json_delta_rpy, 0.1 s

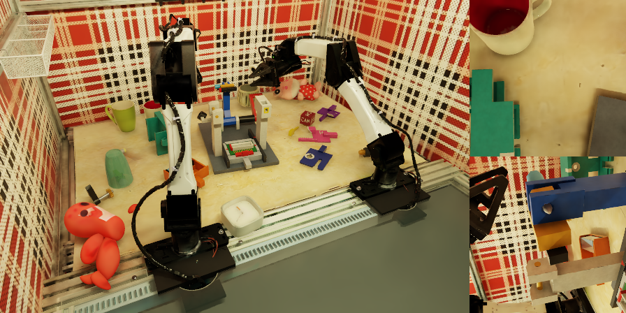R 483 -97 195, -6 98 -21, -6 -21 -98, 24. L 499 172 210, 59 2 -81, 4 -100 1, 79. Camera -517 394 640, 75 -32 -58, -39 -92 0

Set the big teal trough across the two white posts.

{"right": {"grip": 0.26}, "left": {"position": {"x": -0.2, "y": 7.8, "z": -7.4}, "rotation": {"roll": 0.2, "pitch": 2.4, "yaw": 0.5}, "grip": 0.88}}
